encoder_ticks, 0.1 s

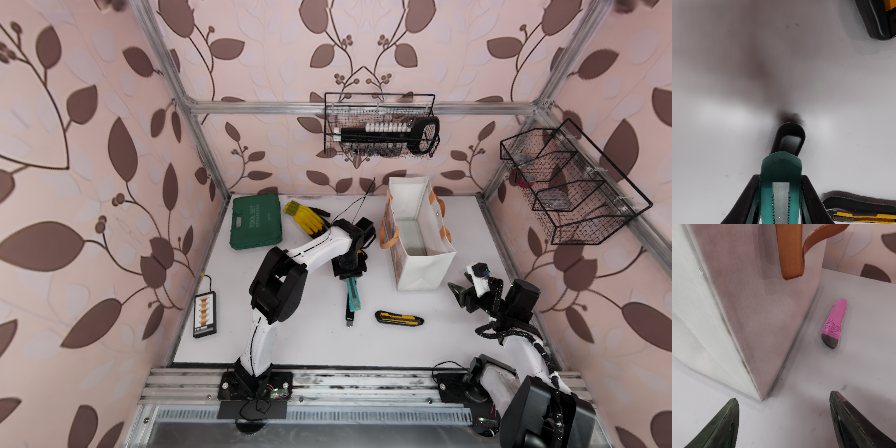R joints -25 52 15 2 -46 -31, 273 -303 107, 82 40 -41, 46 -89 5, 62. L joints -40 119 97 -66 4 -49, 307 37 63, -3 -7 -100, 17 -98 7, 26. Camera -127 76 891, 62 1 -78, 1 -100 -1
1760,2640,2217,2066,1526,1699,62,1592,3407,3151,1300,2095,1486,26

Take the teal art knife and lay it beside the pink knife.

1810,2492,2207,1898,1550,1692,62,1574,3378,3168,1304,2103,1426,0
